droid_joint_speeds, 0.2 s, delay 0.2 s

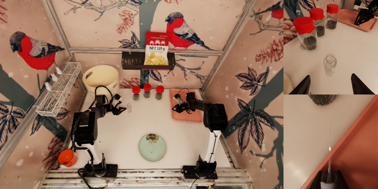R joints -1 124 78 -17 -31 -26, 476 -224 22, 38 51 -77, 59 -78 -22, 25. L joints 6 101 52 6 54 36, 416 211 128, 50 -75 -42, -83 -56 1, 66. Camera -153 78 916, 66 -1 -75, 1 -100 3

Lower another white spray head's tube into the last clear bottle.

[0.00, -0.17, 0.21, -0.47, -0.02, 0.00, 0.89, 0.00, 0.00, 0.00, 0.00, 0.00, 0.00, 0.30]
